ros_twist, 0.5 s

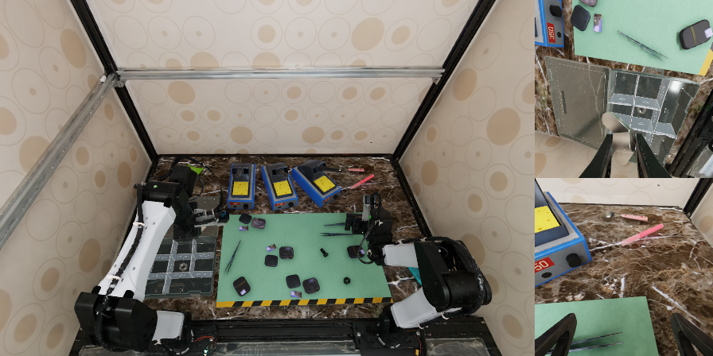R 383 -311 62, 86 -10 -50, -8 -99 6, 91. L 251 265 204, 16 -5 -99, -98 -14 -15, 22. Camera -118 64 898, 63 -2 -77, -2 -100 1

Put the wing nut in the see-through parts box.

right_twist: {linear: {x: 0.000, y: 0.000, z: 0.000}, angular: {x: 0.00, y: 0.00, z: 0.00}}
right_gripper: {position: 0.091}
left_twist: {linear: {x: 0.067, y: -0.021, z: -0.164}, angular: {x: 0.06, y: 0.35, z: -0.19}}
left_gripper: {position: 0.000}
